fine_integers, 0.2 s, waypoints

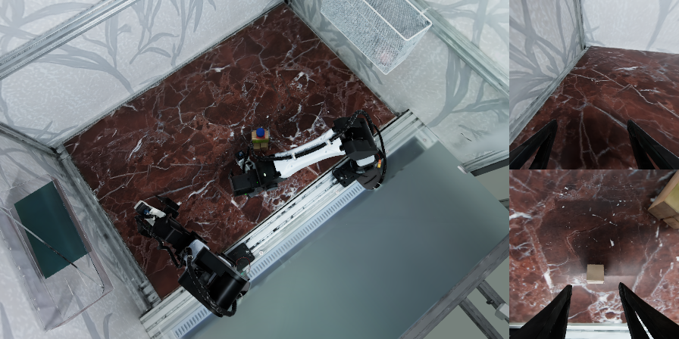R 175 54 52, 24 5 -97, -2 -100 -6, 61. L 312 395 70, 88 26 -40, 29 -96 0, 92. Camera -10 188 1064, 21 -16 -96, -60 -80 0
17493,5424,5200,-30638,429,-3645,6123,31168,39513,6960,-24713,-3575,-16262,9220

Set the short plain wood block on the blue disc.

17523,5420,4701,-30710,954,-4066,6158,31174,39507,6970,-24713,-3569,-16267,9220
